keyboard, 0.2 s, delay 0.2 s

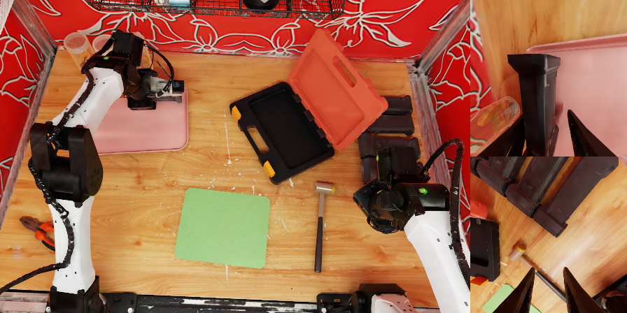R 318 751 217, 10 96 24, 58 14 -80, 42. L -221 811 554, 14 92 36, 3 36 -93, 59. Camera 852, 1 91 41, 100 -2 0

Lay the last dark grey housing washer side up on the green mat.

R> a30 f6 s11 i5 q12 l6 x2 L> w1
